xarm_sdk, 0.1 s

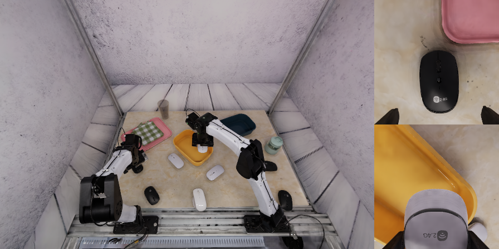R 374 -25 124, 17 -7 -98, -7 -100 6, 61. L 287 358 76, 27 20 -94, 60 -80 0, 85. Camera -124 63 885, 65 0 -76, -1 -100 -1
right.set_servo_cartesian([374.3, -24.7, 123.6, 176.6, -9.9, -3.7])
right.set_gripper_position(607)
left.set_servo_cartesian([287.0, 357.7, 76.0, -179.8, -19.5, 36.7])
left.set_gripper_position(842)

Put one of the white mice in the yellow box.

right.set_servo_cartesian([374.7, -19.3, 111.2, 176.4, -9.1, -3.3])
right.set_gripper_position(550)
left.set_servo_cartesian([287.2, 357.6, 76.1, -179.8, -19.6, 36.8])
left.set_gripper_position(848)
